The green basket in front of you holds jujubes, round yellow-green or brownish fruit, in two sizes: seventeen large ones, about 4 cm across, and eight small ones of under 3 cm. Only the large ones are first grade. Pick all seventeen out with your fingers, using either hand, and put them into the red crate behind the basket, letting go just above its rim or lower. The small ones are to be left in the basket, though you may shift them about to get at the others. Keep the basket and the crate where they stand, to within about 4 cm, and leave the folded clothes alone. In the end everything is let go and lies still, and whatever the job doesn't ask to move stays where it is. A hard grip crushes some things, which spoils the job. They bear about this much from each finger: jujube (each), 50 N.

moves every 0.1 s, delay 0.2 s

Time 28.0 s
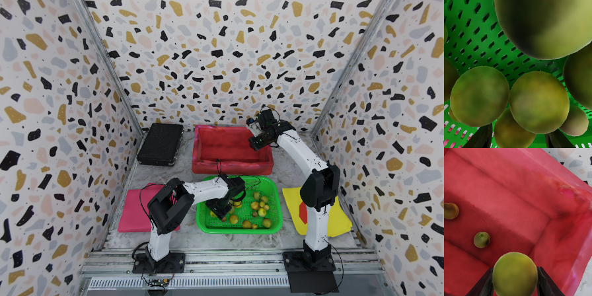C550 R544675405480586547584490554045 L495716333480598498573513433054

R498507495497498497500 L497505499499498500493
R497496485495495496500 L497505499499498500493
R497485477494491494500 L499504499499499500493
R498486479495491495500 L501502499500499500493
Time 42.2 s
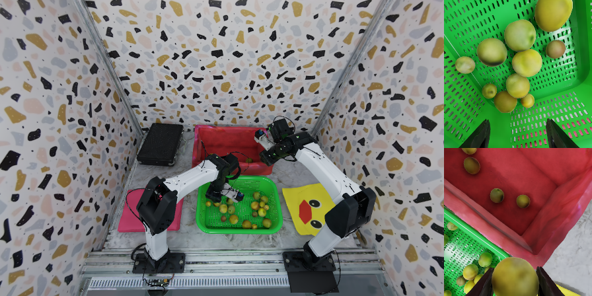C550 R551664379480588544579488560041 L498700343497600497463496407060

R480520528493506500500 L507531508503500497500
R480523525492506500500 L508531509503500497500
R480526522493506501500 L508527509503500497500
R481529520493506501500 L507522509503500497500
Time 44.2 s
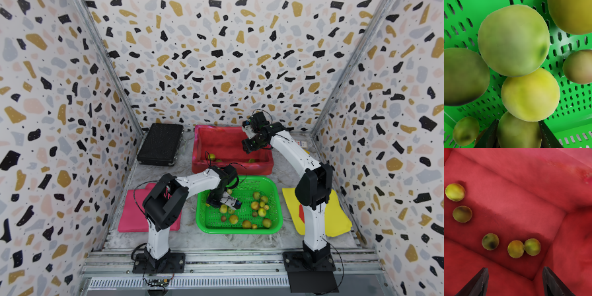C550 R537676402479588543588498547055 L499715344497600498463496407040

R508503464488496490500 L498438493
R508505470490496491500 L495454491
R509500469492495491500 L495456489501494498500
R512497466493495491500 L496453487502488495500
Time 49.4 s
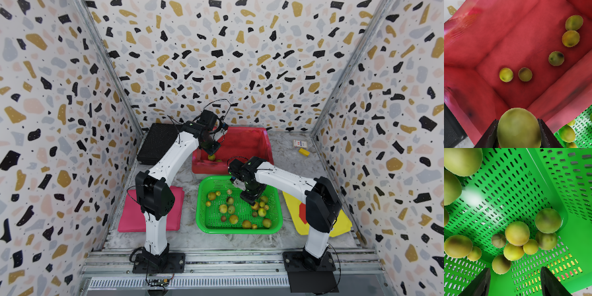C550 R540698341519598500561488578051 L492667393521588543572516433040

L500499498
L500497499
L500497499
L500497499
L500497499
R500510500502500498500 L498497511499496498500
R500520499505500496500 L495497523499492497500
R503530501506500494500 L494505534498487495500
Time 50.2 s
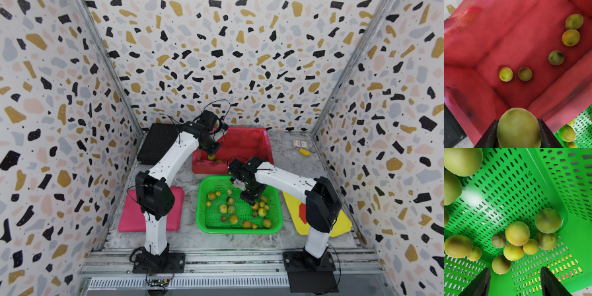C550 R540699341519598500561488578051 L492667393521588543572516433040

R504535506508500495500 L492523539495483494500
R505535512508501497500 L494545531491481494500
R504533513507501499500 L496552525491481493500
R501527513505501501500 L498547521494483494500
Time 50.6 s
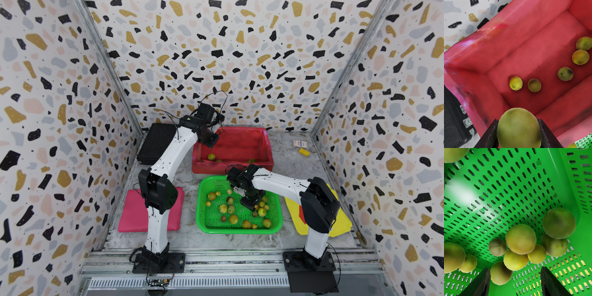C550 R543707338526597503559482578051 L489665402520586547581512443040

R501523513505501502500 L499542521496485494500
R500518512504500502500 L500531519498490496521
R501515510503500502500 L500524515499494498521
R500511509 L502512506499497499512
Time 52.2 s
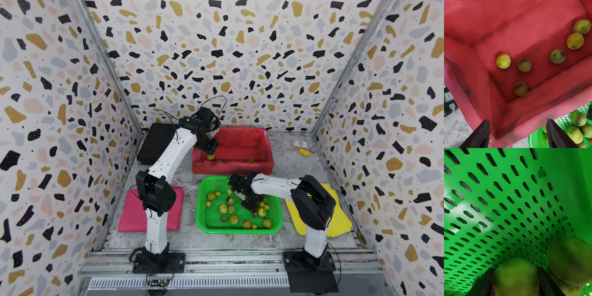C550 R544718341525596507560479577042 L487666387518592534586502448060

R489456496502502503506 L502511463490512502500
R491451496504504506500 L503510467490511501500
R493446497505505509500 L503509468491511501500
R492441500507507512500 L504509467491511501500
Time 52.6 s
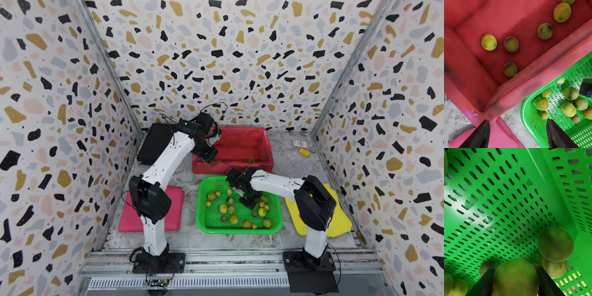C550 R541710343524597508560478577042 L486667377518595525581500441060

R493452499505506511500 L504508473492509501500
R495454503505507512500 L505508472492509501500
R498455506505507513500 L505510471492510501500
R498449511507508515500 L505513466490511501500
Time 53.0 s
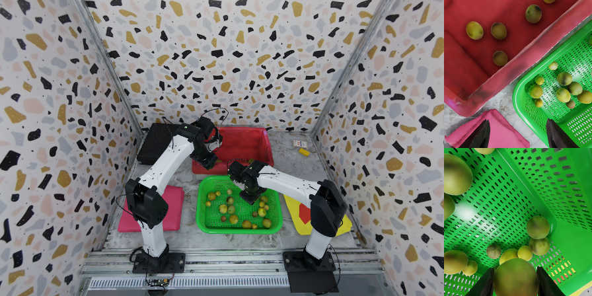C550 R539697344516598514565479573042 L487668370519596519577498436060

R498445518509509518500 L507515465490511501500
R498445522510509519500 L508517466490511501500
R499452522509508518500 L509517468490511501500
R499458525509507517500 L512521468490511501500
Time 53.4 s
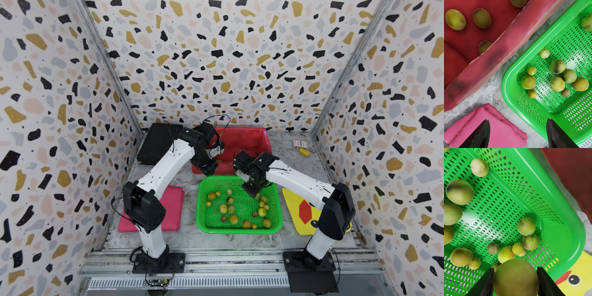C550 R539686349506598519572482567042 L488671362518598512572495431060

R498461529509507518500 L515525467489512501500
R496463535510506519500 L518530468489513501500
R495465539511505519500 L521532473489513501500
R493469538511504517500 L522532478491511500500
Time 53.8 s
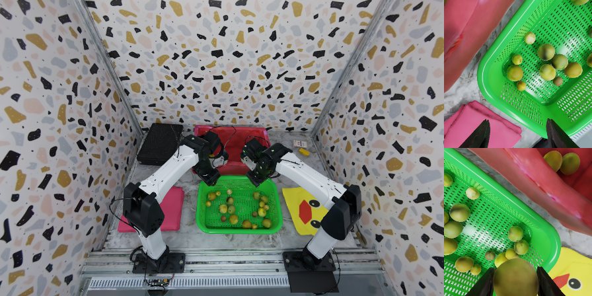C550 R542678357497597524580488558042 L491678353516599502565491425060

R491474535510502515500 L522532481491510500500
R489480525508500512500 L516528486492507501500
R489484523507500511500 L514527488491506501500
R489484521507500510500 L513526488491506501500
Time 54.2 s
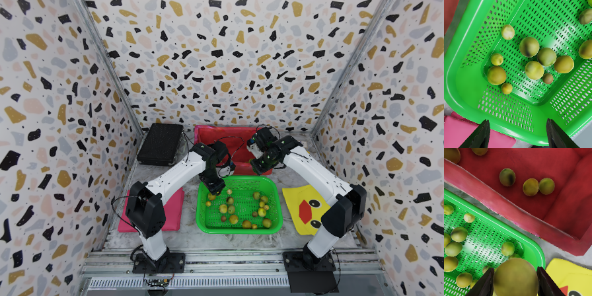C550 R544672368488594532585493552042 L496685346515599496558488419060

R490483520507500509500 L511525488491506501500
R490482519506500509500 L511524487492506502500
R490482517506499508500 L509522488492505502500
R491483515506499508500 L508521489492504502500
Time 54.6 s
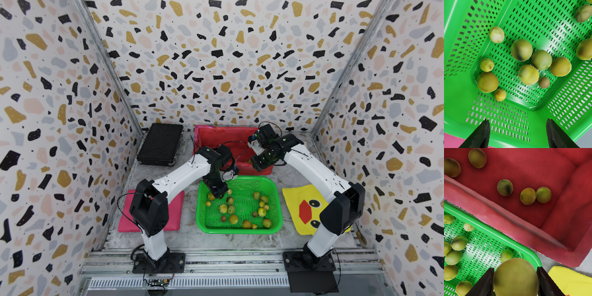C550 R544672372485593534586496551042 L499689345514599493555486418060

R491484513506499507500 L506521489492504502500
R491484512505500507500 L506520489493503501500
R491484512505500506500 L506520488493503501500
R491484512505500506500 L507520489493502501500
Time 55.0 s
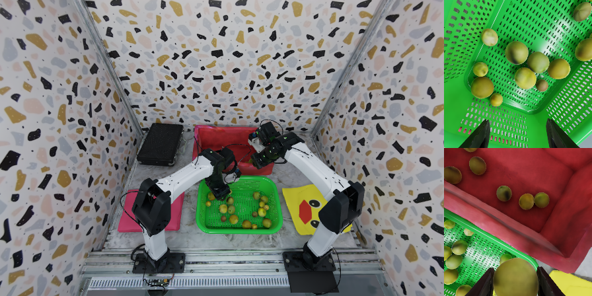C550 R544671374483592535586497550042 L501691344514599492553485416060

R492485510505500506500 L506517490493502501500
R492485508505499506500 L504515491493501502500
R492485508505499506500 L503515491493501502500
R492485507505499506500 L502515491493501502500
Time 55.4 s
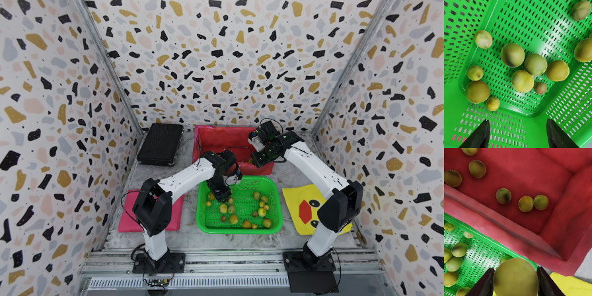C550 R544671376482592536587497550042 L503693343515599491551485416060

R492485507505499506500 L501514491493501502500
R493486506505499505500 L501514491493501502500
R495489505504500504500 L500511492494501502500
R497492502502500502500 L500507494496501501500
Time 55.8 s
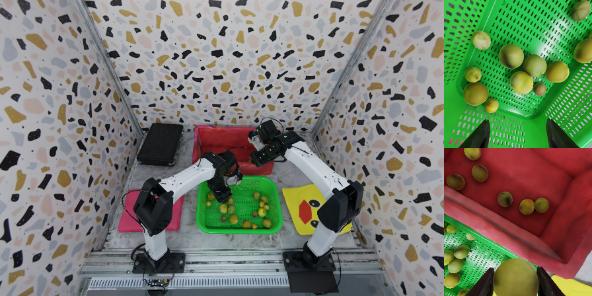C550 R542670377480591537586499550042 L503695342514598490551484416060

R499494500 L500502497
R500496499
R501500498
R501501498
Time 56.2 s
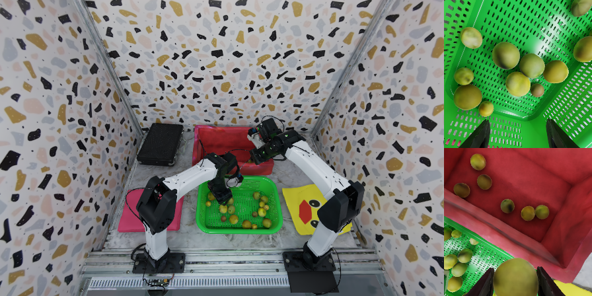C550 R541667378477589539586500551042 L504697341514598486551481416060

R501501498
R501501498
R501501498
R501501498
R501501498
R501501498
R501500498
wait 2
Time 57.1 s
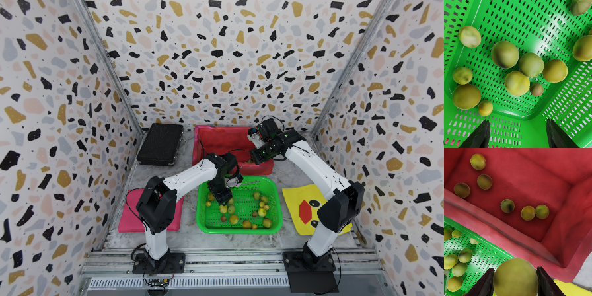C550 R541667378477589539586500551042 L503697341513598486551481416060

hold
hold
R497500512 L502510500
R495500525500502500500 L503520500
R491502538 L505531499
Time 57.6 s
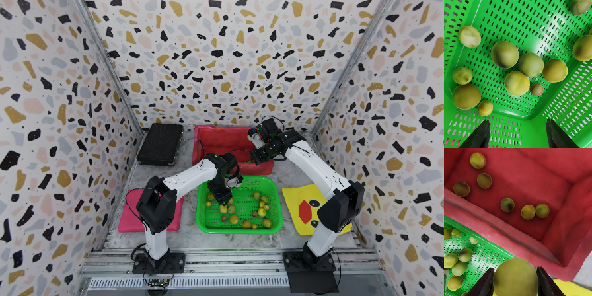C550 R541667378477589539586500551042 L503697340513598486551481416060

R490512545499503500500 L509536499
R492526541497504499500 L511535501
R492534537496504498500 L512531503503499498500
R493539532497504499500 L512525505504498497500
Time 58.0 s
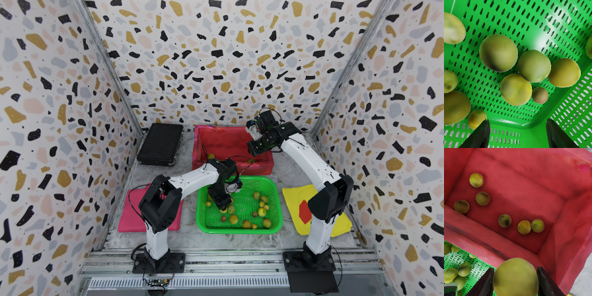C550 R538666390477588542588500548042 L503708337510598482550480416060

R494542530498504499500 L511521505504497497500
R495541527499503500500 L509516505503497497500
R496540526 L509512505503497498500
R497532519500502499514 L507508505502498498495
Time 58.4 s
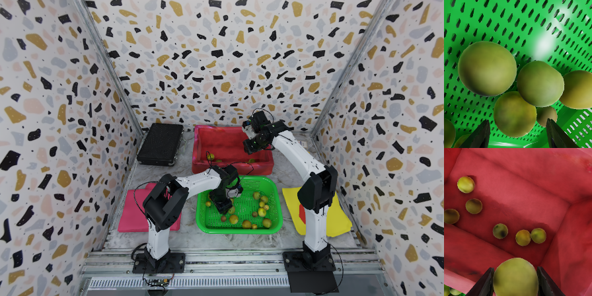C550 R536674396478589540589501546042 L504715337511598483550480415060

R498525513499502499514 L506505504502498499495
R500511506500501499509 L504504503502498499493
R501503500 L503503502501498499493
R503491491499500497500 L503503502501498499493
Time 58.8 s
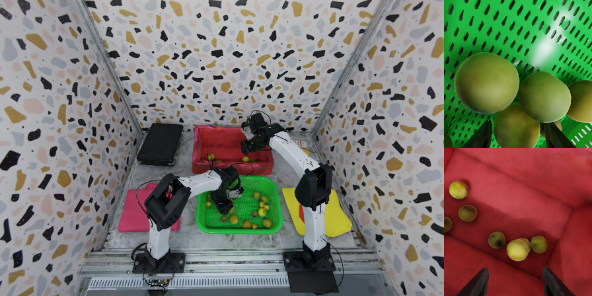C550 R535679400478589541590501544055 L506717338512598485550481415055

R505479484499500496500 L503502502501498499493
R505479486499500497500 L503502502501498499493
R506474480501500497500 L502502501501498500493
R506475471501499496500 L501502501500499500493
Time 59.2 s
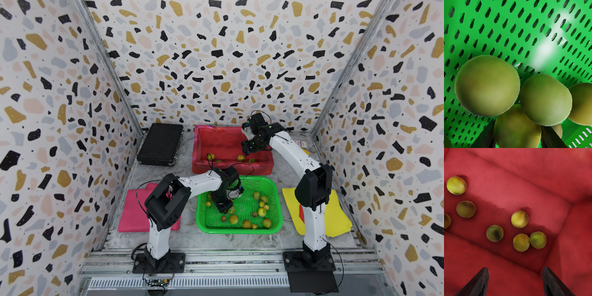C550 R537678398480590539590501544055 L506717338513598485550481416044

R507482462500498495500 L500493501500500500495
R508490458499498494500 L498485502500500500495
R509499459498498493500 L496470505501499500506
R509504462498499493500 L495456508
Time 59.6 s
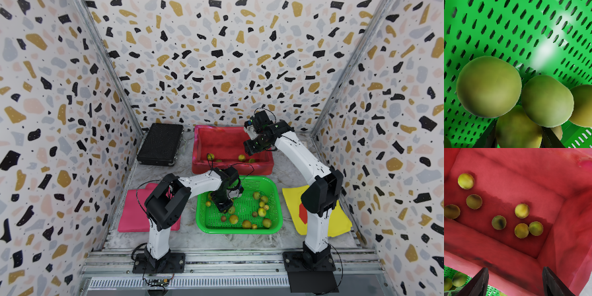C550 R538669390481589541589498545055 L506717338513598485551481416042

R507507474498499494500 L497457508503499498500
R507507477499500495500 L494451509506496497500
R506507479500500495500 L490448510508493498500
R506508476500500495500 L489443513509491497500
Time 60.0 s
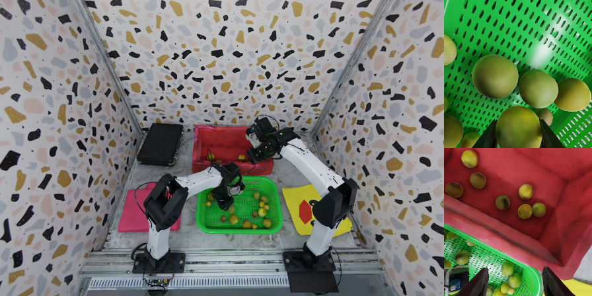C550 R541668378485591539588495547055 L506711339513598485551481416042

R504507477501499496500 L490441518512489497500
R505507478501499496500 L488442520513488497500
R505509479501499496500 L487444521513487498500
R505512479501499496500 L485446525513486497500
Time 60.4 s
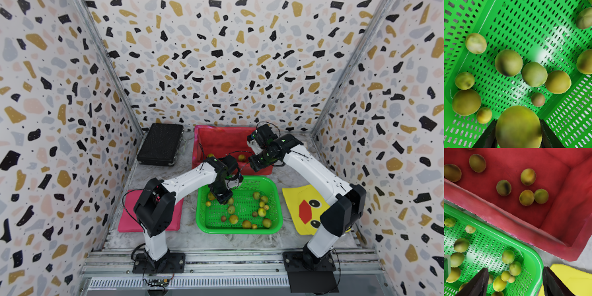C550 R543670369488592537587492548055 L505697342517598494557485419042

R504515479501499495500 L484447528514486497500
R504515482501500496500 L484451528513486497500
R504520482502500495500 L484454531514487497500
R504525481502499495500 L483457534514487497500
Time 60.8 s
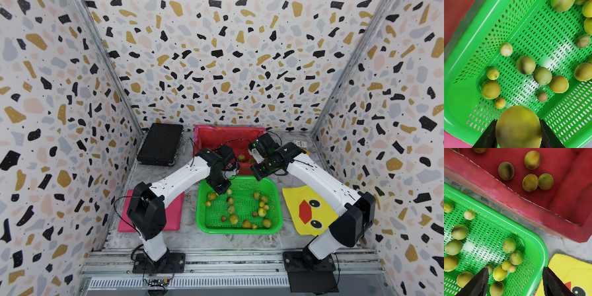C550 R545673361490593536586490550055 L502685349519598505567491426042

R504531481502499495500 L481462538515487497500
R503533485502499495500 L481465541515487497500
R502532490503500496500 L482471541514488497500
R501530494503500496500 L485473541514489497500
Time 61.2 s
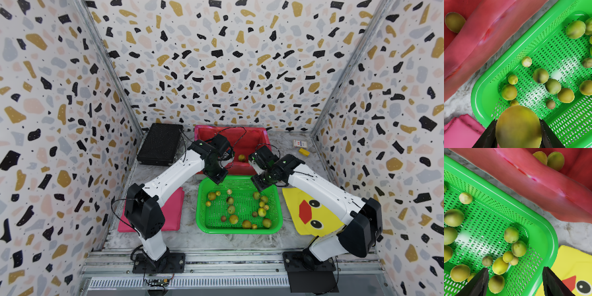C550 R547681353494594535585486551055 L499676358520596517575496434042

R500520498503500498500 L490480532512492498500
R499516500504500498500 L492483530510494498500
R499515499504500499500 L493484529509494498500
R500515498503500498500 L493484528509495498500
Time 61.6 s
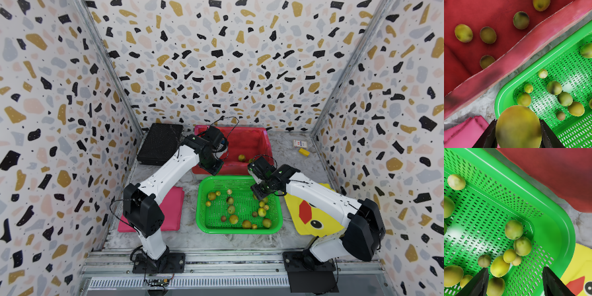C550 R548690349497594534584484552055 L494672366520594526581499441042

R501514498 L493483526510495498500
R501512499 L494483523509496499500
R501512499 L494483523509496499500
R501511499 L495484522508496499500
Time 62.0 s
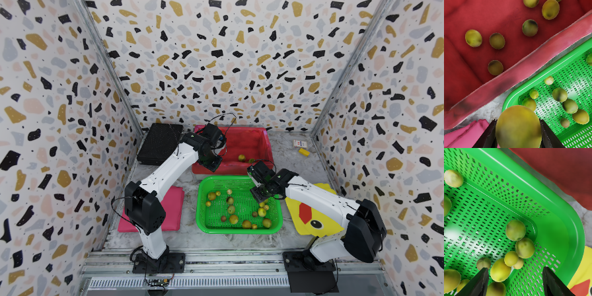C550 R548694348497593536584483552055 L493671371520593529583500444042

R501510499 L494485520508497499500
R501510498502499498500 L494484520508497499500
R501511498 L493484520508497498500
R501509498 L494484519508497499500
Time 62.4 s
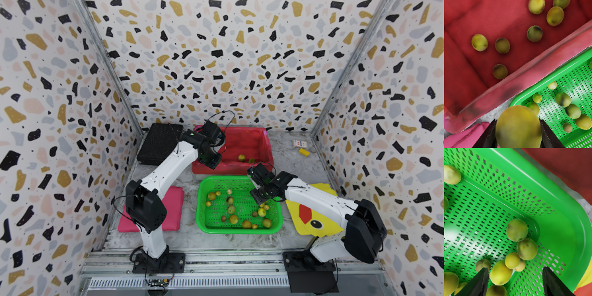C550 R548696347497593536584483552055 L492671374520593531584501446042

R501507500 L496485516508498499500
R501504501 L497485514507498499500
R501503501 L497485513507499499500
R501504500 L497486513507499499500
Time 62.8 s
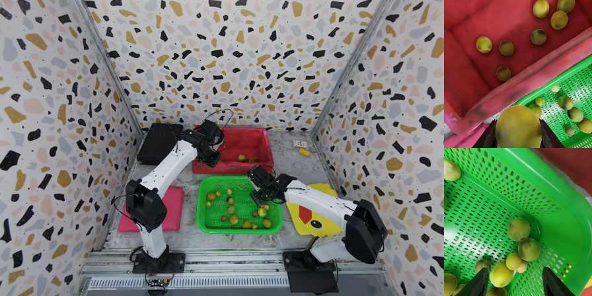C550 R548698346497593536583482552055 L491670376520592533585501447042

R502504500 L497486512507499499500
R502503500 L497488511506499500500
R502502500 L498491507504499500500
L499494504
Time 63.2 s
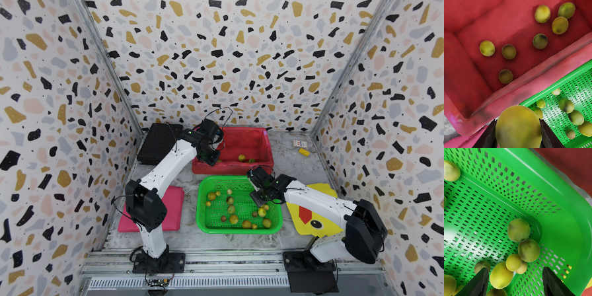C550 R548698346498593537583481552055 L491668378520591536586502449042

hold
hold
hold
hold
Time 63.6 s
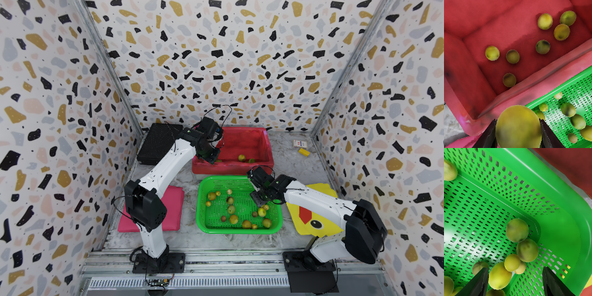C550 R548698347498593538583480552055 L490667379520590539586503449042

R499510505 L503500510500498499500
R499519510 L506500521499496498500
R499530514 L508504531498493497500
R499537516 L507510532496491497500
R499535517 L506520526494490497500
R497531518 L506526522494489496500
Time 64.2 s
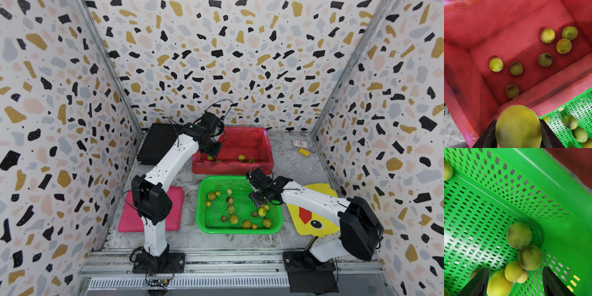C550 R548704348499593538583480552055 L493665388520589542588503452042

R496525517 L505532516494489496500
R496522515 L505534516495488495500
R497517511 L506531515497490495500
R497514509 L505531513498491495500
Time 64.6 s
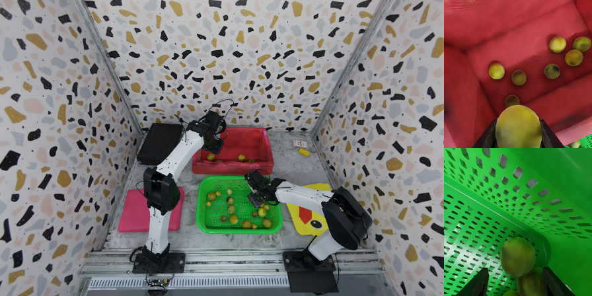C550 R548713352500593538583479552055 L494673396518590539592499460042

R498511506 L504524507498493497519
R499509504 L503516504498495497519
R500508501497499500495 L504501497498497498511
R500508500497499500495 L504493490497498499500
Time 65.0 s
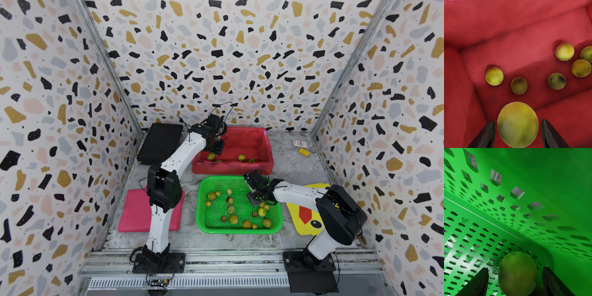C550 R547716355499592540583479552055 L495680400519589541594495467060

R501508500497500500493 L505482480495499501500
R501507500497500500493 L505473471493500502500
R500505500498499500493 L504477471492500503500
R501504499498499500493 L501488460489500504500
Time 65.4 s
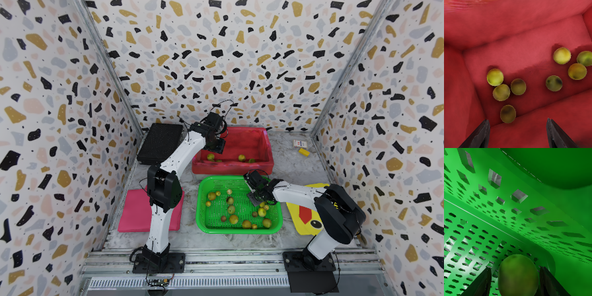C550 R547717355499592539583479552047 L495675399519589542595495468060

R501504499498500500493 L496500452486500506500
R501496495498500500493 L491508444485500507500
R502487491498500499493 L488503439487500506500
R502473486498500499495 L489499441489500505500
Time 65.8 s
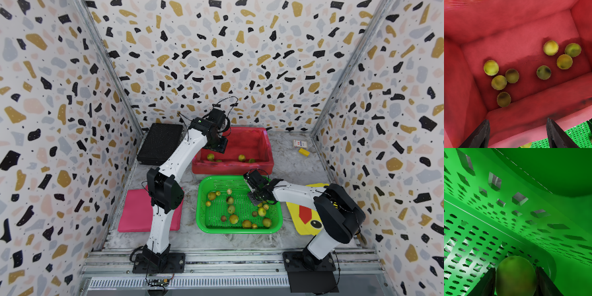C550 R547717355498592539583480552039 L497671390517593534594496466060

R502460481499500499495 L492498447492500504500
R501456484500501500506 L495502459493500503500
R500449487 L498509462492500504500
R500448490502502502500 L500511465492499504500
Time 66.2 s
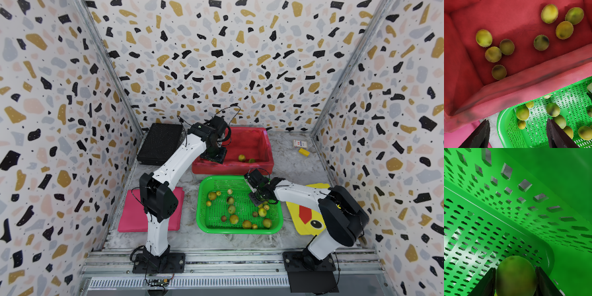C550 R548711351499594535582481554039 L495671375514595526593497465060

R501444490503502502500 L502512463492499504500
R501454491503502502500 L500507469494499503500
R501454494503502503500 L500506471494499503500
R502453497502503504500 L501508471494499503500
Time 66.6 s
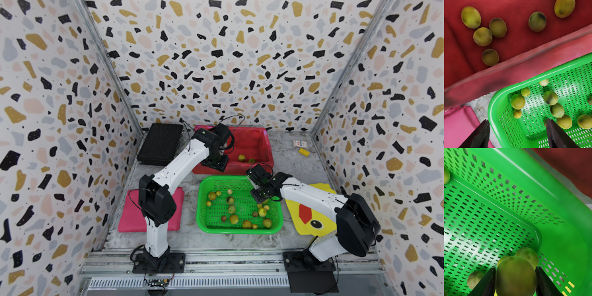C550 R548700350498593535583481553039 L497675369511597521593497463060

R501445500503504507500 L504512466493499504500
R500452500504504507500 L503509471494499503500
R503453505504505508500 L504509472495499503500
R506455510502505507500 L504510472494498503500
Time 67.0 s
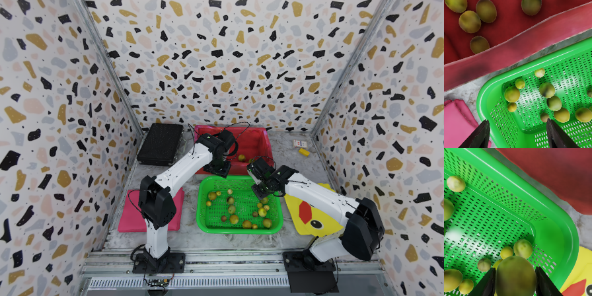C550 R547689350496593536584484552039 L499678363509598516593498462060

R506452516503505508500 L506513470494499503500
R505456524503504509500 L512517466493499504500
R505467527501503508500 L515521463492499504500
R506478531500503507500 L516523462491499505500
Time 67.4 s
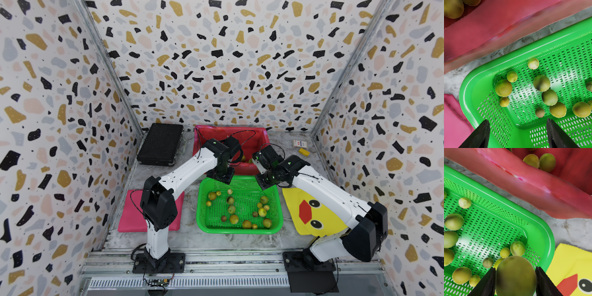C550 R549676355491592538588489546039 L503682357506599512592499461060

R504483530501502506500 L515526464491499505500
R501486519502500505500 L508523473492498505500
R499485517503499505500 L506524475491497505500
R499484517504499505500 L505522476492497504500
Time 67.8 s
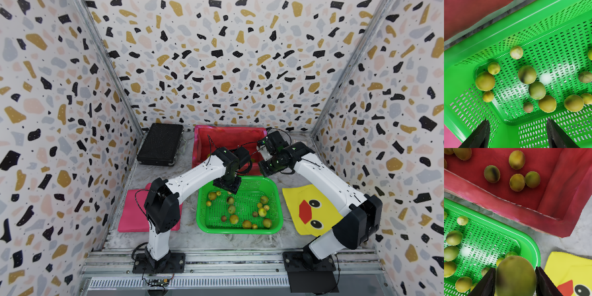C550 R552672367488592537592495540039 L510688347504600508591500459060

R499483518504499505500 L504520476492498504500
R499485517504500504500 L504519476492499504500
R498485514504499504500 L503518478493498504500
R497485512505499503500 L501517480493498504500
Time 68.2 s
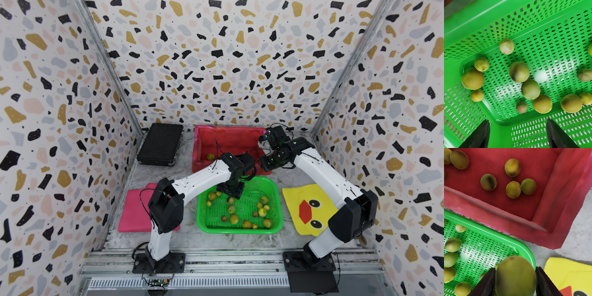C550 R553672371486592537592498540039 L512691344503600506591500459060

R498485510505499503500 L499516481493498504500
R498485510505500503500 L499515482493498504500
R498484512505500503500 L498515481494499504500
R498484513505500503500 L498515480494499505500
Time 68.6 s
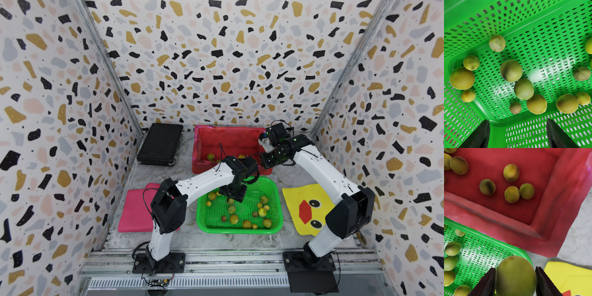C550 R553671374484592537592500539039 L515693342503600504592499460060

R498485511505500503500 L498515480494499505500
R498485507504499502500 L497512483494498504500
R497486505504499502500 L494511486494498504500
R496486504505499502500 L493511487494498504500
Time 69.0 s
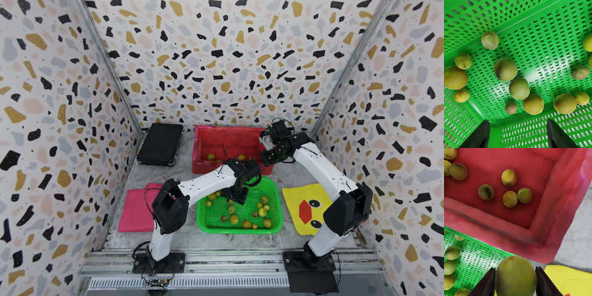C550 R553671377484591537592501539039 L516695340502600504591499459060

R497487502504499502500 L492510487494499504500
R497487502504500501500 L492510487494499504500
R497487502504500501500 L492510487494499505500
R498488502504500501500 L494508489496499504500
